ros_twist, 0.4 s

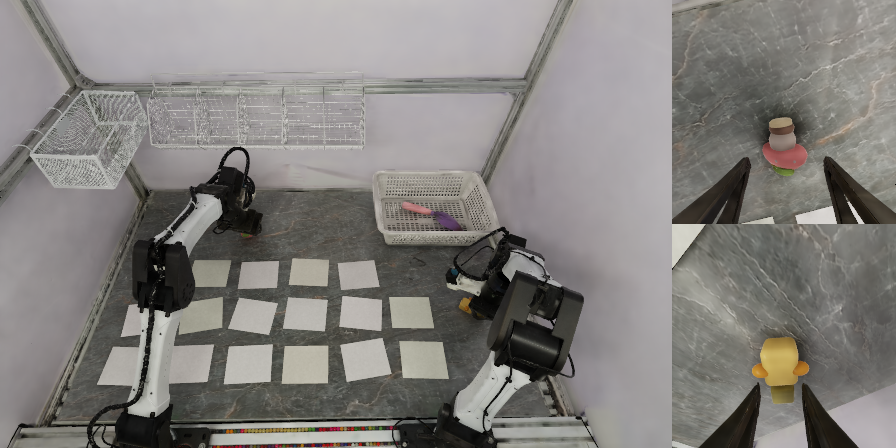R 291 -450 28, 1 -1 -100, 80 -60 2, 41. L 561 195 45, 35 -11 -93, -24 -97 2, 75. Camera -109 -56 883, 63 -2 -78, -2 -100 1

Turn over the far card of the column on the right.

right_twist: {linear: {x: 0.002, y: 0.038, z: 0.121}, angular: {x: 0.16, y: -0.05, z: 0.17}}
right_gripper: {position: 0.082}
left_twist: {linear: {x: -0.134, y: -0.132, z: 0.031}, angular: {x: -0.07, y: -0.55, z: -0.97}}
left_gripper: {position: 0.076}
